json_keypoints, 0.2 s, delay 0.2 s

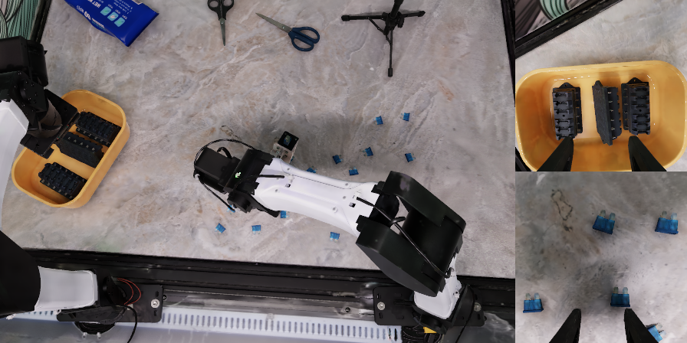R 228 -1 25, 30 -14 -94, -51 -86 -3, 38. L 305 404 128, 17 30 -94, 87 -50 0, 49. Camera -2 -5 845, 31 3 -95, 1 -100 -3
{"right": {"points": [192.0, 16.1, 138.3, 242.4, 23.9, 25.9, 213.1, -26.0, 24.2]}, "left": {"points": [284.6, 368.4, 240.8, 335.3, 386.6, 128.1, 275.0, 421.1, 127.9]}}

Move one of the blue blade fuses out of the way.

{"right": {"points": [193.1, 12.4, 136.8, 241.2, 14.4, 23.2, 211.8, -34.5, 24.3]}, "left": {"points": [284.5, 368.7, 240.8, 334.8, 386.9, 128.1, 275.5, 420.8, 127.9]}}
